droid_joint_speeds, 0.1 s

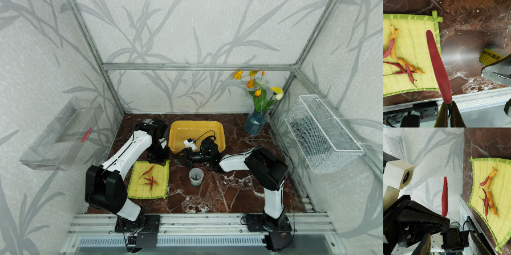R joints 46 114 57 46 -45 84, 260 134 159, -2 99 -14, -3 -14 -99, 43. L joints -18 88 76 -79 10 -19, 232 192 165, -8 -17 -98, 1 -99 17, 3. Camera -128 59 868, 64 -1 -76, 0 -100 0

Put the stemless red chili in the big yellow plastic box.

[0.17, 0.29, 0.39, -0.09, 0.16, 0.09, 0.54, 0.00, 0.00, 0.00, 0.00, 0.00, 0.00, 0.99]
